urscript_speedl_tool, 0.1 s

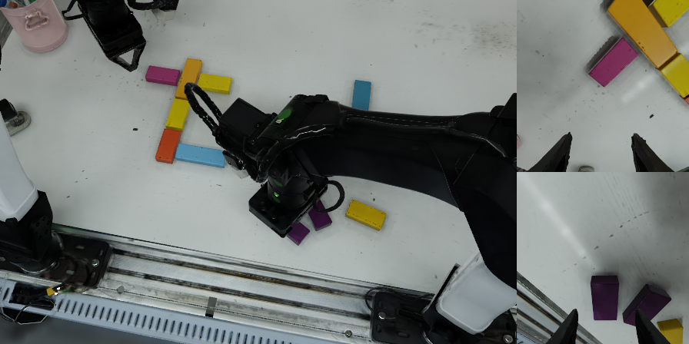R 41 674 253, 2 100 0, 66 -1 75, 51. L -232 629 528, -1 100 0, 54 0 -84, 54. Camera 720, 0 90 43, 100 0 0

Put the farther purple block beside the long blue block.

speedl(in_tool([0.000, 0.000, 0.000, 0.00, 0.00, 0.00]), a=5) # right
rq_move(116) # right
speedl(in_tool([0.000, 0.000, 0.000, 0.00, 0.00, 0.00]), a=5) # left
rq_move(104) # left
